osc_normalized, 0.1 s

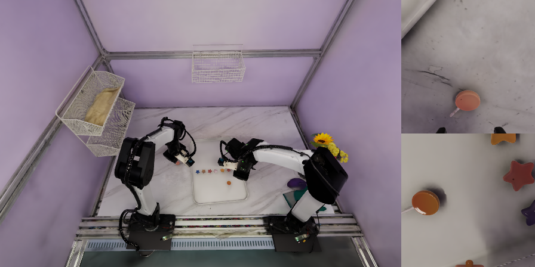R 206 -97 57, 0 1 -100, 94 -35 0, 16. L 297 222 53, -1 1 -100, -80 60 1, 30. Camera -154 78 861, 61 2 -79, 2 -100 -1

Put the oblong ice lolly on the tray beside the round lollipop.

[-0.007, 0.030, -0.002, 0.002, -0.001, 0.116, 0.74, 0.000, 0.000, 0.000, 0.000, 0.000, 0.000, 0.35]
